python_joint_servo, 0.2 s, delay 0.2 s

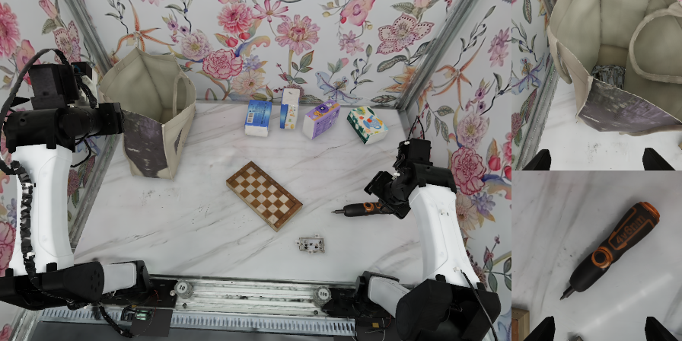R joints -10 66 59 -63 0 30, 240 -344 159, 34 -6 -94, -61 -77 -17, 68. L joints 10 73 96 -65 1 0, 316 358 358, 73 12 -67, 17 -99 0, 68. Camera -150 -14 859, 55 2 -83, 4 -100 0
right.servo_j([-0.175, 1.148, 1.032, -1.099, 0.003, 0.526])
right.gripper.move(0.068)
left.servo_j([0.179, 1.279, 1.679, -1.142, 0.012, 0.004])
left.gripper.move(0.068)

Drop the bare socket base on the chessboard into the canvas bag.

right.gripper.move(0.069)
left.servo_j([0.181, 1.272, 1.663, -1.143, 0.008, 0.003])
left.gripper.move(0.069)
